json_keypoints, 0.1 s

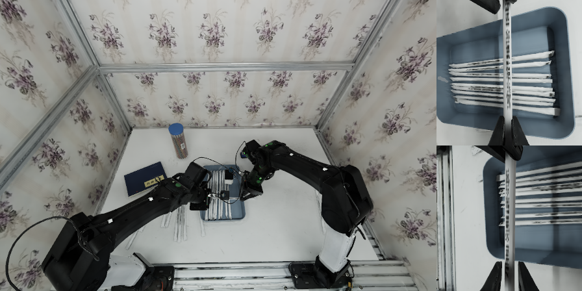R 255 -48 102, -30 43 -85, 94 -4 -35, 16. L 255 81 97, 27 -42 -86, -95 4 -32, 6. Camera -60 51 789, 65 -1 -76, -2 -100 0
{"right": {"points": [290.2, -100.3, 204.5, 237.7, -47.6, 108.6, 271.4, -48.9, 96.2]}, "left": {"points": [222.2, 131.8, 200.2, 242.5, 81.5, 92.3, 267.2, 80.4, 100.7]}}

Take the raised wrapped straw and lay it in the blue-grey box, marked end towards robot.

{"right": {"points": [290.0, -123.5, 215.3, 238.5, -70.5, 119.1, 272.7, -72.6, 106.5]}, "left": {"points": [222.2, 131.8, 200.2, 243.6, 81.5, 92.7, 266.1, 80.5, 100.3]}}
